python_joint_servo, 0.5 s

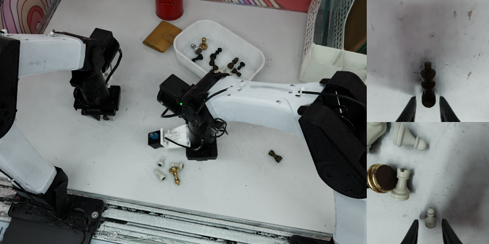R joints 59 116 79 -53 0 -43, 189 15 23, 1 0 -100, 98 20 1, 30. L joints -8 93 49 -46 0 -17, 246 268 22, -1 0 -100, 17 -99 0, 32. Camera -121 3 717, 48 8 -87, 17 -98 1
right.servo_j([1.037, 2.032, 1.384, -0.921, -0.006, -0.746])
right.gripper.move(0.030)
left.servo_j([-0.144, 1.618, 0.847, -0.800, -0.004, -0.293])
left.gripper.move(0.032)

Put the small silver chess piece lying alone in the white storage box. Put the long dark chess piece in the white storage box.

right.servo_j([1.032, 2.070, 1.388, -0.908, -0.008, -0.751])
left.servo_j([-0.141, 1.650, 0.844, -0.764, -0.001, -0.287])
left.gripper.move(0.034)
